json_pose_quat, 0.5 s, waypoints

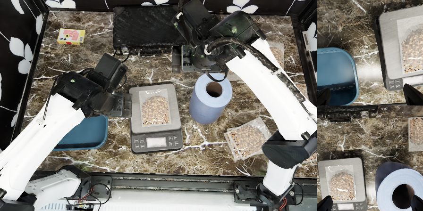R 335 -42 262, 36 5 -93, 7 -100 -3, 93. L 231 202 171, 24 1 -97, -4 -100 -2, 95. Camera -1 53 821, 35 0 -94, 3 -100 1
{"right": {"position": [0.335, -0.042, 0.262], "rotation": [0.020, -0.982, -0.032, -0.184], "gripper": 0.093}, "left": {"position": [0.231, 0.202, 0.171], "rotation": [0.006, -0.992, 0.020, -0.122], "gripper": 0.095}}

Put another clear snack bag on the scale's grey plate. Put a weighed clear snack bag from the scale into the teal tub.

{"right": {"position": [0.439, -0.160, 0.219], "rotation": [0.032, -0.974, -0.053, -0.219], "gripper": 0.095}, "left": {"position": [0.261, 0.082, 0.136], "rotation": [0.009, -0.990, -0.061, -0.125]}}
